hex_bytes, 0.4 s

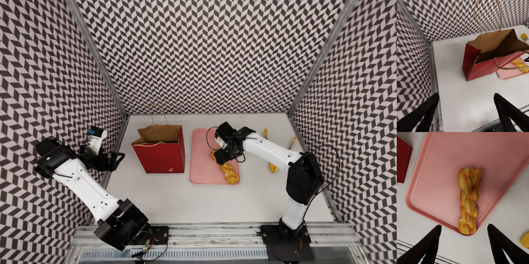R 124 764 448, -13 97 19, 88 2 48, 81. L -345 576 364, 26 65 72, 95 -5 -30, 93. Camera 879, -1 78 63, 100 1 0

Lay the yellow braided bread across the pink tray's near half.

7DB8268327CC7D88382527FA7F47F67F47FD7F6002
